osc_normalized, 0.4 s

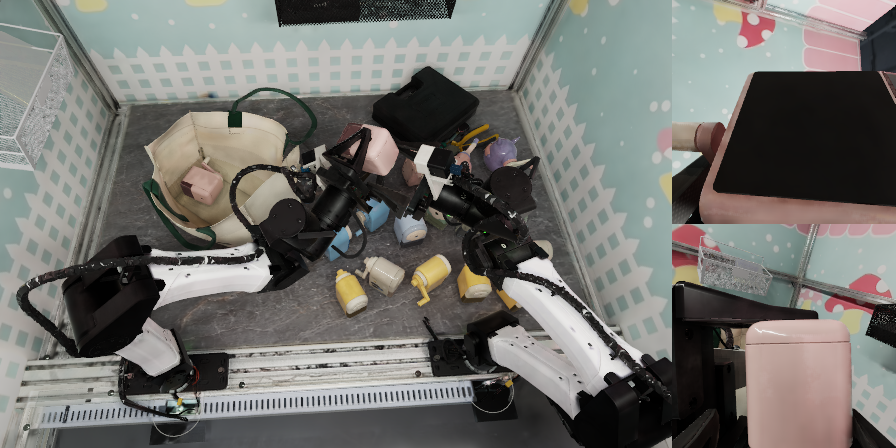R 244 -106 334, 50 86 11, 82 -51 26, 75. L 266 -86 350, 73 -59 33, -7 42 90, 77. Camera -158 1 873, 49 -3 -87, -6 -100 0

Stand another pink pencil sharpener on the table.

[0.030, 0.020, -0.002, -0.004, 0.008, -0.006, 0.65, -0.002, -0.001, 0.000, 0.000, 0.000, 0.000, 0.23]
